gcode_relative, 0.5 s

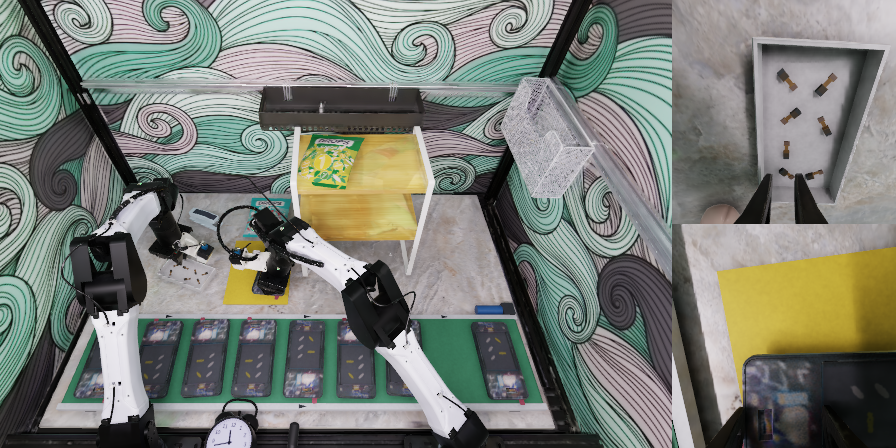R 386 104 49, 9 33 -94, 99 -15 4, 58. L 460 356 45, -2 0 -100, -95 32 2, 16. Camera -130 -60 887, 65 -1 -76, 0 -100 1

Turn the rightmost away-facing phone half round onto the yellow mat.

T1 G91 G1 X-1.0 Y-0.3 Z-1.4 A0.0 B-0.2 C-0.1 S16.4
T2 G91 G1 X0.0 Y0.0 Z0.0 A0.0 B0.0 C0.0 S16.9
